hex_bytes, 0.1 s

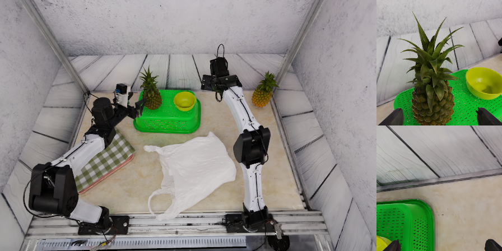R 121 690 695, -4 70 71, 99 13 -7, 84. L -225 651 576, 50 15 86, 87 -2 -50, 70. Camera 923, 0 83 55, 100 0 0

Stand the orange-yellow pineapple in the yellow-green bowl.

8398977FD7ED84E8081AF7FA8017CF78C7F481941C
